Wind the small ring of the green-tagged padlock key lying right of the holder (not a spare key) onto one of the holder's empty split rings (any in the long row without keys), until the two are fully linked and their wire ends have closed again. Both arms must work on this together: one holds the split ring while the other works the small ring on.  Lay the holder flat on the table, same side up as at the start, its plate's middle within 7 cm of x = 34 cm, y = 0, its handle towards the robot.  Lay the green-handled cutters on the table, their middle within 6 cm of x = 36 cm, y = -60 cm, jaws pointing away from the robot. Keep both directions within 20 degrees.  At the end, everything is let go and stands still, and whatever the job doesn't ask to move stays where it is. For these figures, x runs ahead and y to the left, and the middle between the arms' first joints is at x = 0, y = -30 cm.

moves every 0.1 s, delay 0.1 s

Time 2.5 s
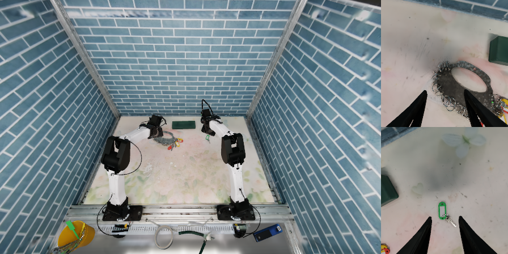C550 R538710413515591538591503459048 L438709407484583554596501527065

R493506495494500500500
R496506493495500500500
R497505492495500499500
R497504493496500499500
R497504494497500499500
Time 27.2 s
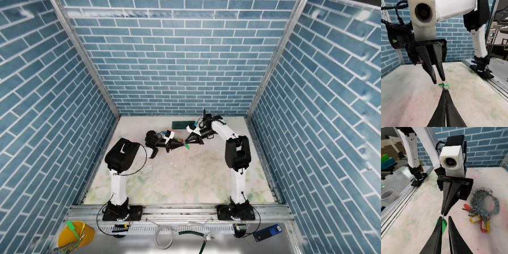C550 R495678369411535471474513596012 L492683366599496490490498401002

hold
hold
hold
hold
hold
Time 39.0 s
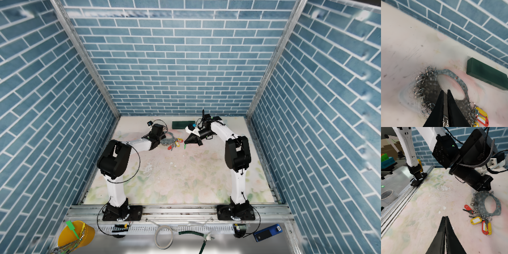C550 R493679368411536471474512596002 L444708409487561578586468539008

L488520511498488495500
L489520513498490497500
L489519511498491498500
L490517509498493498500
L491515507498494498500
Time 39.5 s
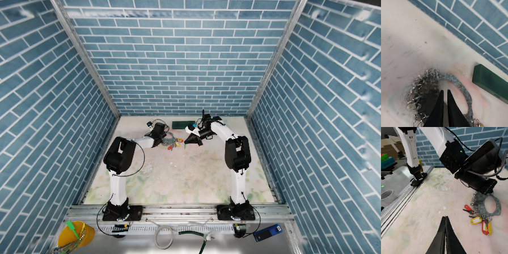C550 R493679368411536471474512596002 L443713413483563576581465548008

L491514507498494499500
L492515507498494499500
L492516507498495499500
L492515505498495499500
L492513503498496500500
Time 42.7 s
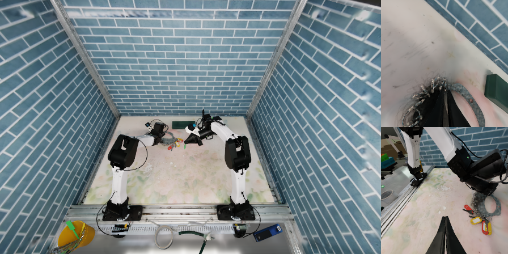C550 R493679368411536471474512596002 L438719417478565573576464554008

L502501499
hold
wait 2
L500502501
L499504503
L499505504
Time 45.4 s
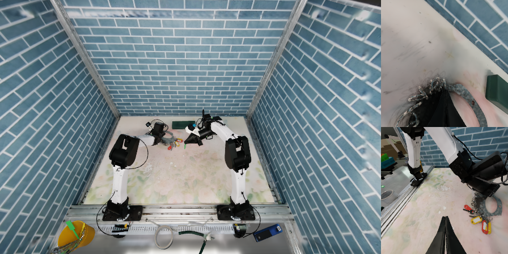C550 R493679368411536471474512596002 L438721419479565573577464553001

L501500500487499518499
L499500498485499522499
L499503493483500524499
L497506489481500526499
L495510486478500527499
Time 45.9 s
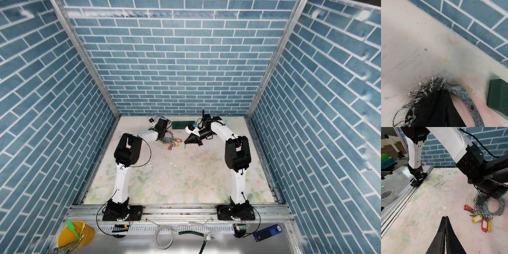C550 R493679368411536471474512596002 L440717424467566568581482556001

L494514482476499529499
L492518479474499530499
L490521475472500531499
L488524471470500533499
L487526469468500534499
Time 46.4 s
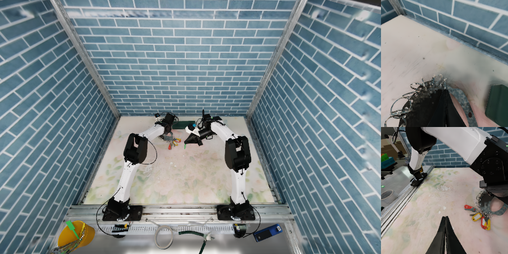C550 R493679368411536471474512596002 L443714429452563561581504559001

L485527466471501529499
L483528464473501523499
L482524464477501518499
L487518472482501514499
L491516477486501511499
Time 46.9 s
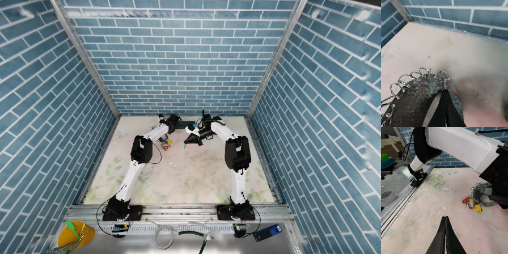C550 R493679368411536471474512596002 L442717426442563552578525557002

L492515479487501510499
L492515480488500509499
L493516482488500507499
L494516484489500505499
L496514487490501503499
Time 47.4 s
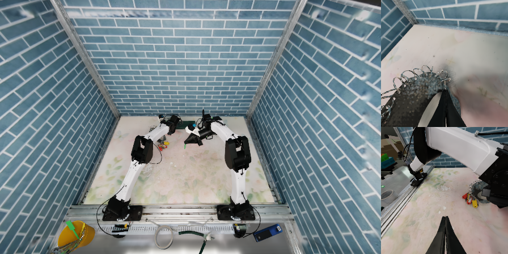C550 R493679368411536471474512596002 L440718423437560549576534556002

L498511490492501501499
L500506494496501499499
L502506496497501498499
L502506496497500497499
L502506497497500497499
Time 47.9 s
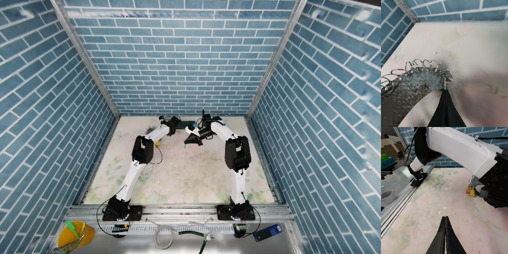C550 R493679368411536471474512596002 L439719422435560546575539554001

L502506497497500497499
L503506498498501497499
L503506499499501497499
L503506500
L502505500
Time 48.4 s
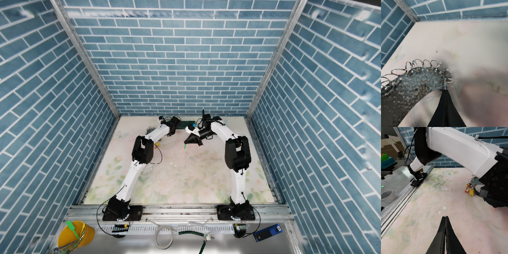C550 R493679368411536471474512596002 L439719421435561545574540553001

L503505500
L503505500
L503505500
L503505500
L503505500
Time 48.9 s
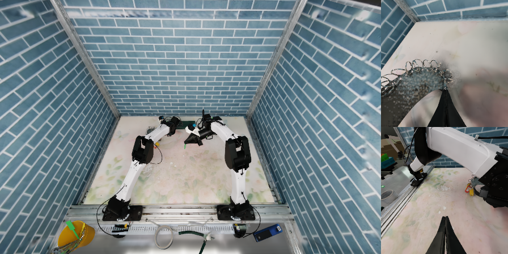C550 R493679368411536471474512596002 L439719421435561545574540553001

L503505500
L503505500
L503505500
L503505500
L503505500
L503505500
L503505500
L503505500
L503505500
L503505500
L503505500
L503505500
L503505500
L502505500
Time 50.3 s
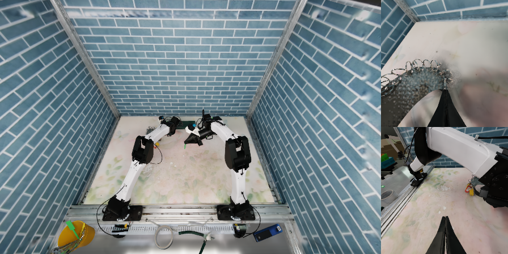C550 R493679368411536471474512596002 L439719421435561545574540553001

L502505500
L503505500
L503505500
L503505500
L503505500
L501504499504500494499
L500504499508500490499
L500504499511500485499
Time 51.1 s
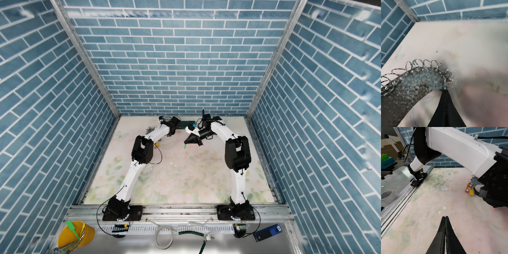C550 R493678368411536471474512596002 L438719420436561547575538554001

L502503503513500482499
L502503506514500479499
L503502507514501478499
L503502507515501477499
L503501507516501477499
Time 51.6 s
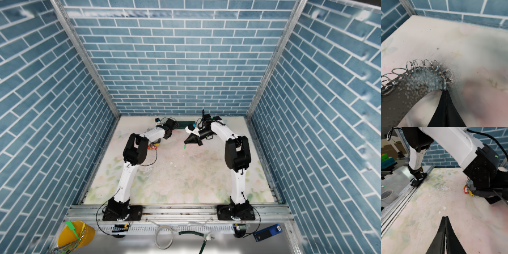C550 R493678368411536471474512596002 L437720418447564555580516558001

L504500508516500477499
L504500508516500478499
L504499508516501478499
L505498508517501478499
L505498508517501478499
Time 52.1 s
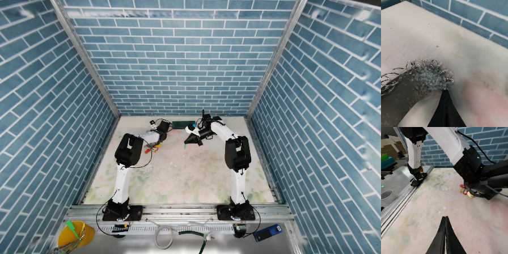C550 R493678368411536471474512596002 L436721417462565566581488558001

L505496507517500478499
L505496507513500482499
L506496507509500486499
L506497506506500490499
L505498503504500492499
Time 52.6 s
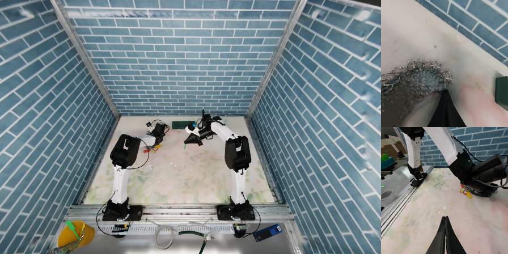C550 R493678368411536471474512596002 L436720418471562573578472555001

L505498502503499493499
L505498502503499493499
L505498502503499493499
L505498502503500494499
L505498502503500494499
L505498502503500494499
L505498502503500494499
L505498502503500494499
L505498502503500494499
L505498502503500494499
R515500499502503500500 L507498498503507494499
R530499498503506499500 L510497494502514494499
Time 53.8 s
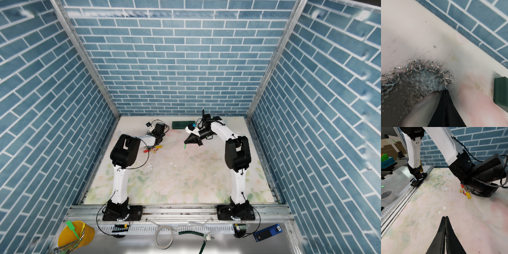C550 R493678368411536471474512596002 L436720418471561574579471555001

R532500497503506499500 L511497493502515494499
R537500499506507498500 L515496492501518495499
R539504497506507497500 L518495490500522496499
R533508495504505496500 L517495490499520496499
R536508496504506496500 L520495489499522497499
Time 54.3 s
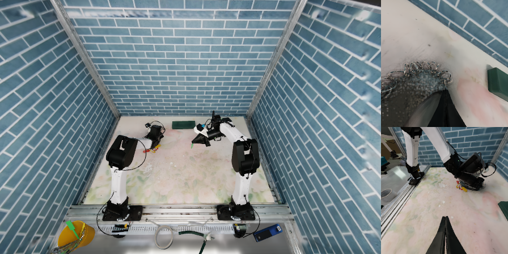C550 R508676368409537483485508599002 L437720416487560579586467539001

R538509494504507495500 L522495489499523497499
R533511492502506495500 L520494489499521497499
R537509493502508495500 L521494489499522497499
R539510493502508495500 L522494488499523497499
R534512492500507495500 L520494489499520497499
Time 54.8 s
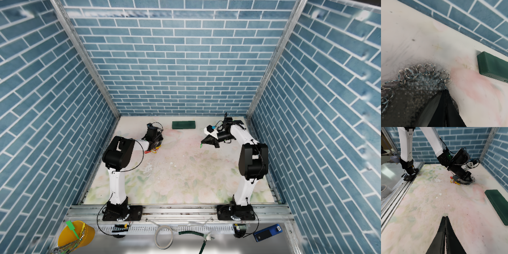C550 R522676367408540495496503600002 L441720413506561579593467518001

R536512492500509494500 L521494488499521497499
R537513491500509494500 L522494487500523498499
R532513490500508495500 L520494488500520498499
R536513493500510495500 L521494488499521498499
R538515491499511494500 L523494487499522499499
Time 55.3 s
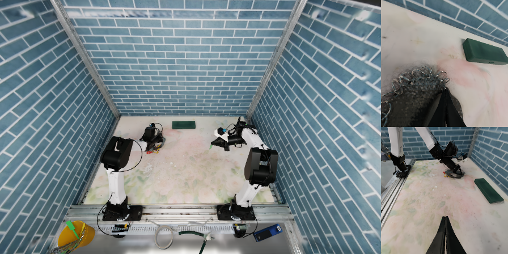C550 R536677366410543509511501599002 L447721411526561575594466495001

R532515492498509495500 L520493489499518499499
R521512494499505495500 L523493489499520499499
R507511495499501497500 L526493489499523499499
R501511494498499497500 L532493489500526500499
R501510495498499498500 L536493490501527500499
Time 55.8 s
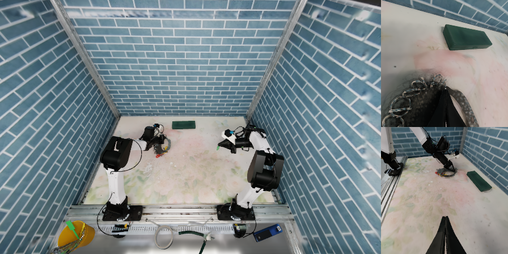C550 R544678365413545517520501598002 L456721406546562563589464471001

R501509496 L541494489502527500499
R501509496 L546494487502528500499
R500509496 L550494485502527500499
R500506497 L551494484502526500499
R500504499 L538494487503519500499
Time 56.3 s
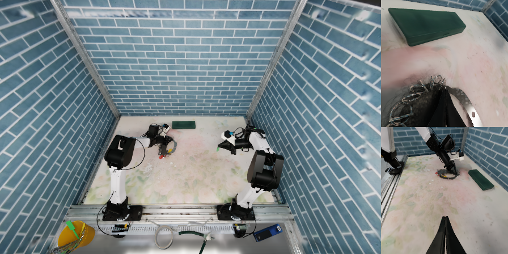C550 R544680364413547516519502598002 L472721401566562543573462443001

L536494487503517501499
L536493487503517501499
L532493491503514501499
L535494487503514500499
L537493484504514500499
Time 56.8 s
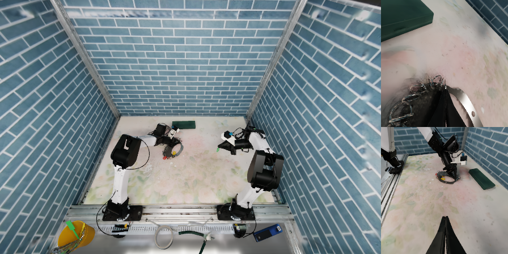C550 R544681364413547516519502598002 L485721395574562526558461428001

L531493488504511501499
L534493486504512501499
L535493484504512500499
L529493488504510500499
L530493484504511500499
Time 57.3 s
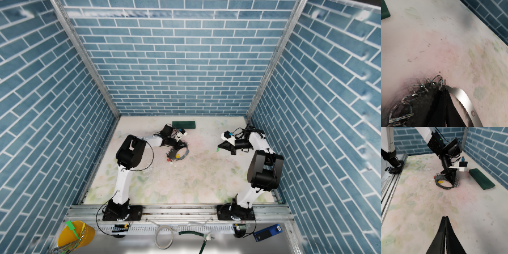C550 R545681364413547516519501598002 L497721386578561511543460419001

L531493481505512500499
L527492485505510500499
L528492480505511500499
L528492477505512500499
L523492482505510500499
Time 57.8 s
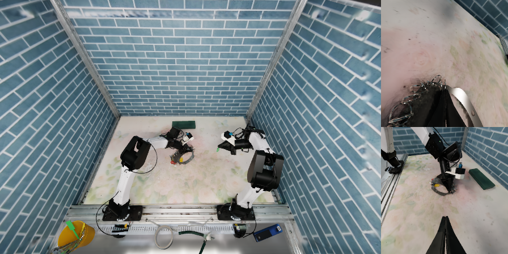C550 R545681364413547516519501598002 L507721376579561498529460413001

L523492478505511500499
L522492474506512500499
L518492479506510500499
L514492473505513500499
L510492468505514500499
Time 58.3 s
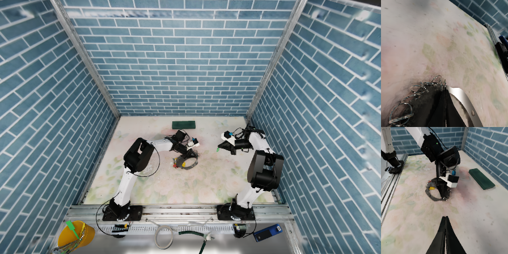C550 R545681364413547516519501598002 L514721364579560484513459409001

L506492475505512500499
L500492472505513500499
L494492472505514501499
L491492472505514501499
L492492479505510502499
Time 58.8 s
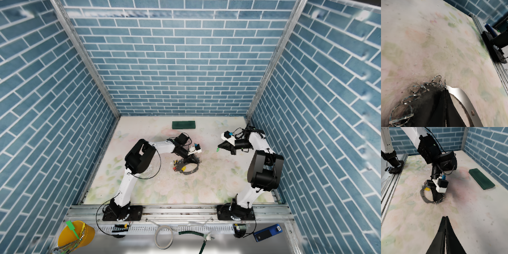C550 R545681364413547516519501598002 L514721353576558470494460409001

L490493484505509502499
L489493489506508502499
L488493491506507502499
L489493494506506502499
L489493497506505502499
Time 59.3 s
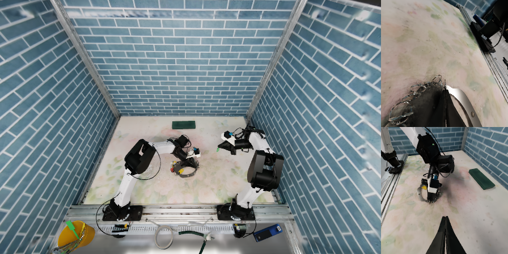C550 R545681364413547516519501598002 L511721346572557460483459410001

L490494498506504502499
L490494499506504502499
L491494500507504503499
L492494502507503503499
L495494506507501503499
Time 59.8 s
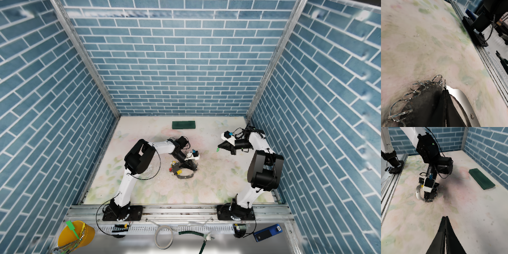C550 R545681364413547516519502598002 L508721342569556454476459412001

L497494508507500503499
L498494510507499502499
L499494511507498502499
L500494512507498502499
L500494511507498502499
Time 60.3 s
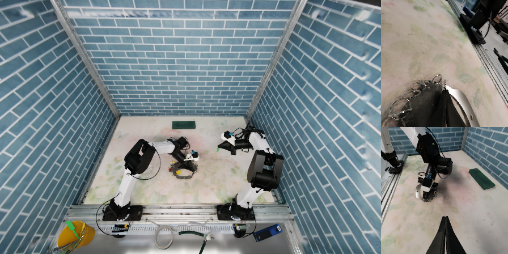C550 R545681364413547516519502598002 L507721341568557453474459413001

L500494511507498502499
L501494511506498501499
L502494510505498500499
L503494508504499498499
L504495507504499498499
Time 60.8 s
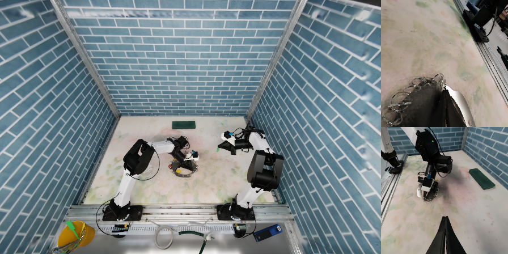C550 R545681364413547516519502598002 L506721342566561456477461411001

L504495506503500497499
L504495505502500497499
L503495503501500497499
L503495501501501497499
L504495500500501497499
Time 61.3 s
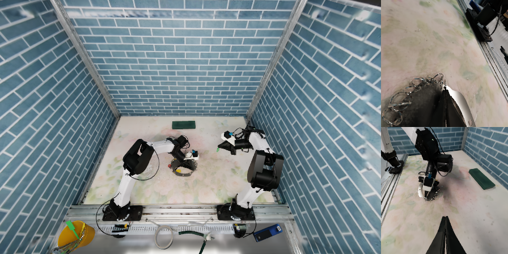C550 R545681364413547516519502598002 L506721344566563458479462410001

L504495499500501497499
L503495499500501497499
L503495499500501497499
L503495499
L503496498
L503496498
L502496498
L502496498
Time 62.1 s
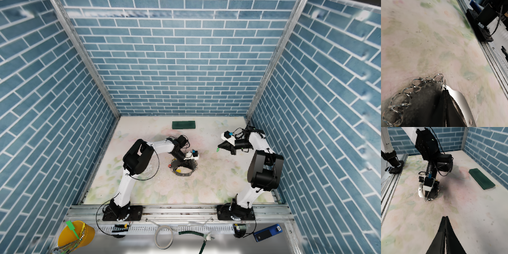C550 R545681364413547516519502598002 L506721344566562459479463410001

L502496498
L502497498
L501497499
L501498499
hold
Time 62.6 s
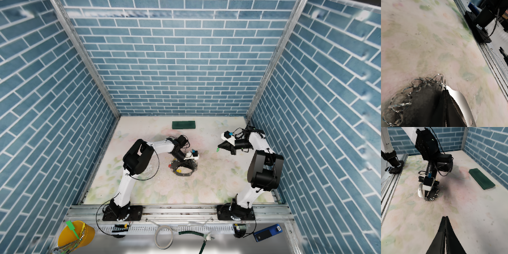C550 R545681364413547516519502598001 L507720344567561458477463410001

hold
hold
L500499500500500500514
L500500499500500500508
L498498499
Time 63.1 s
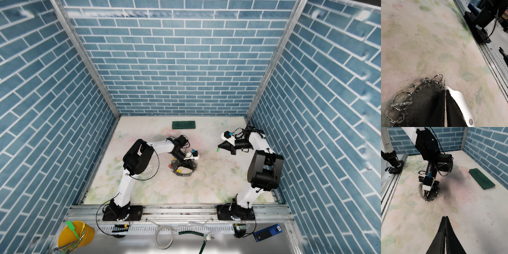C550 R545681364413547516519502598001 L507719344568560458477463410011

L495497499
L492497500501492503500
L489497500501484506500
L488499499501477509500
L491503504502474510500
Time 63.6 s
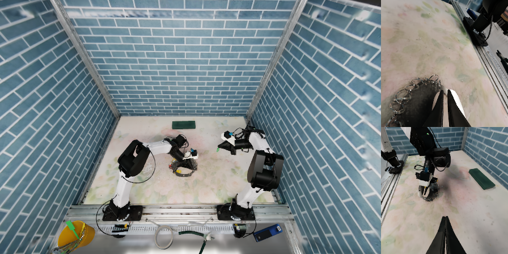C550 R545681364413547516519502598001 L505714342571561465485464408008

L494509506503471511500
L496513506502470512500
L496514505503469512500
L497511508504468512500
L496510509504467511500
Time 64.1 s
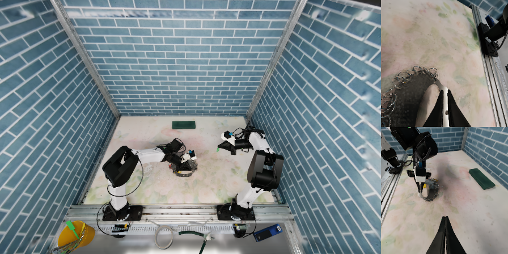C550 R545681364413547516519502598001 L503713339571569487515466407008

L495510510505466511500
L494512510505465511505
L493513511505465511505
L493512513505465510500
L491511514506464510500
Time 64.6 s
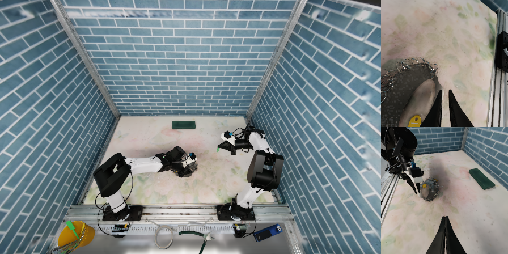C550 R545681364413547516519502598001 L504713336564576510546473415013

L490511514506464510500
L489511514506464510500
L487511515506464510500
L486511516507463510500
L487509517507463510500
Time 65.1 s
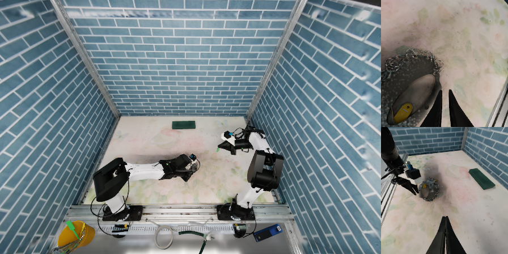C550 R545681364413547516519502598001 L505714335549581531573481434013

L489509518508463511500
L487513518507463512500
L483519516507463514500
L480521515506464515500
L479520514507464515500
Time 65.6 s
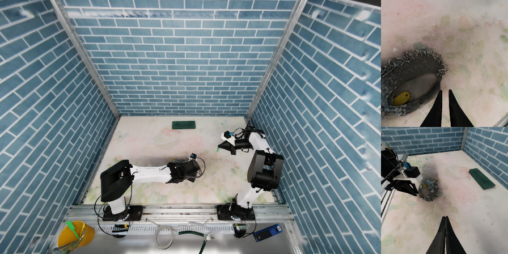C550 R545681364413547516519502598001 L507713336530583547592489461013

L479519514508465515500
L477519513508465515500
L475518511508473514500
L474516510508481512500
L474514509507488511500
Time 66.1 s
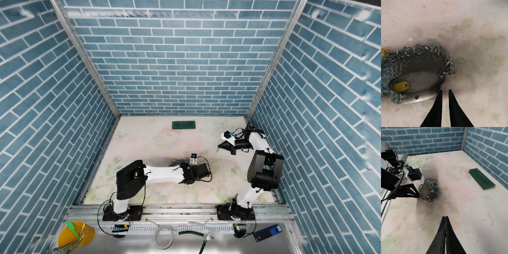C550 R545681364413547516519502598001 L507714337509584553599496490013

L479513509507491510500
L483513509507493509500
L485512510507494509500
L487510509507496508500
L491505508506497506500
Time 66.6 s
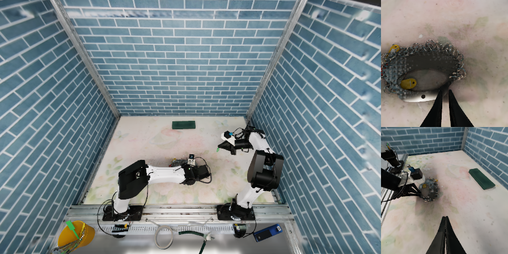C550 R545681364413547516519502598001 L503718338500583555600502496013

L495499506505498503500
L497498504503499501500
L499499502
hold
hold
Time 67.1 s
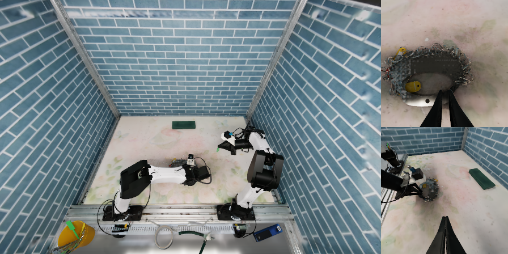C550 R545681364413547516519502598001 L502717340497581559600505498013

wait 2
L503504503
L505508506
L508508508
L510506510
L510501510
L509499510
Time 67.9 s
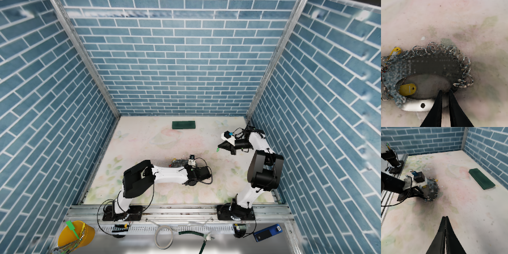C550 R545681364413547516519502598001 L504720341497581559600506498013

L508499508
L507501506
L504501505
L502501504
L496500500500501502500
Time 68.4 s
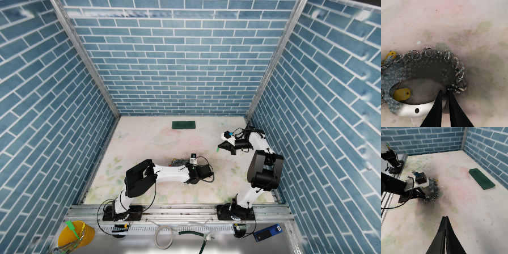C550 R545681364413547516519502598001 L506720343498580559600505498013

L491499497501501503500
L488498493505501507500
L485497489509501511500
L493494488512502513500
L499495487513501515500
L503497491513500515500
